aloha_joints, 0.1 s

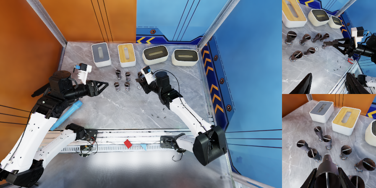R joints 30 85 54 -5 -17 -4, 344 -50 179, 53 64 -55, 72 -69 -11, 37. L joints -14 52 54 -34 33 -30, 250 150 280, 56 -69 -46, -30 -68 67, 60. Camera 15 -35 849, 34 -2 -94, 9 -99 5
[-0.242, 0.906, 0.935, -0.599, 0.568, -0.516, 0.64, 0.532, 1.476, 0.947, -0.095, -0.304, -0.063, 0.39]

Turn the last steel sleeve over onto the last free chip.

[-0.320, 0.882, 0.899, -0.725, 0.234, -0.267, 0.65, 0.565, 1.720, 1.273, -0.515, -0.201, -0.230, 0.26]
